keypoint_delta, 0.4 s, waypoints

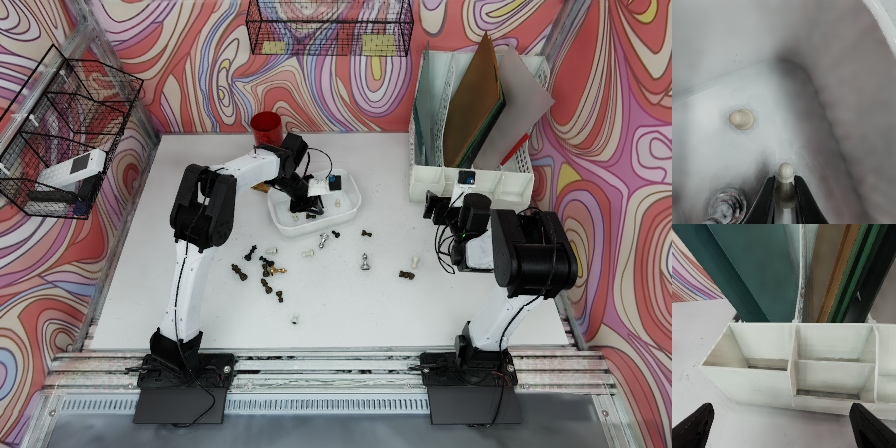R 276 782 610, -6 32 94, 99 11 3, 90. L -55 852 619, 51 86 -1, -1 0 -100, 15. Camera 879, -1 83 56, 100 1 0

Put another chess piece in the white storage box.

R500500500 L503503499502498505502499491
